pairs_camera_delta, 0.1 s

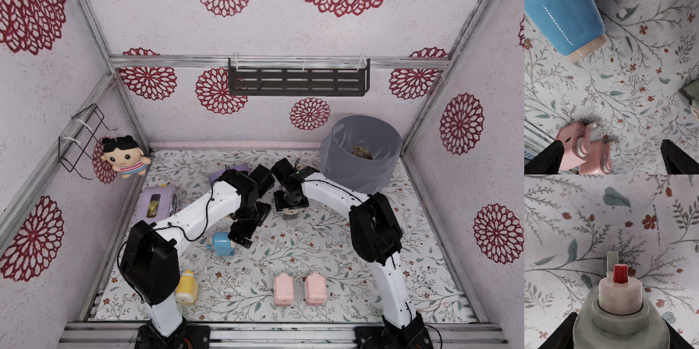R 97 111 991, -4 38 92, 99 -13 9, 65. L -25 173 814, 14 62 78, 47 -73 50, 88. Camera 879, 0 -65 -76

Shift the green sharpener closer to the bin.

R: position x=-2 y=-6 z=-3 rotation rx=+1.0 ry=-0.3 rz=+0.3 grip=-18 | L: position x=+0 y=+0 z=+0 rotation rx=+0.0 ry=+0.1 rz=+0.0
